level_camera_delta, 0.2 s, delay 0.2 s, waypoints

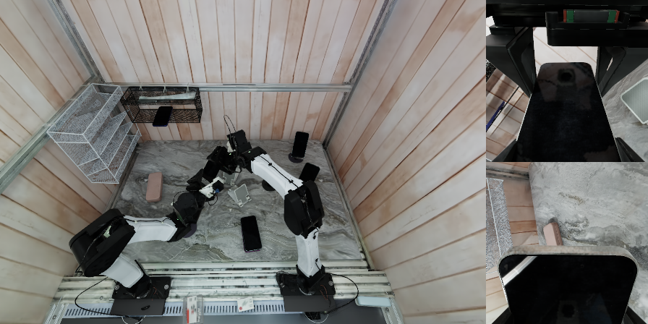R -119 675 557, -72 61 34, 61 78 -12, 71. L -146 685 491, 22 0 98, 62 77 -14, 71. Camera 888, 0 77 64, 100 0 0

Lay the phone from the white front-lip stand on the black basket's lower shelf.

R500499500500500499522 L500500500500500500459
